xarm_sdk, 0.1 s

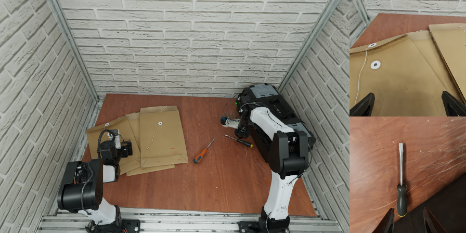R 429 -283 76, 16 -16 -97, 88 -43 22, 41. L 374 347 59, 89 7 -46, 7 -100 0, 94. Camera -120 70 889, 63 0 -78, 1 -100 1
right.set_servo_cartesian([429.0, -282.9, 76.0, 167.5, 3.9, 63.2])
right.set_gripper_position(370)
left.set_servo_cartesian([374.1, 346.7, 58.9, -179.8, -62.8, 4.0])
left.set_gripper_position(850)

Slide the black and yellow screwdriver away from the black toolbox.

right.set_servo_cartesian([421.1, -289.5, 55.1, 170.4, 7.4, 61.1])
right.set_gripper_position(362)
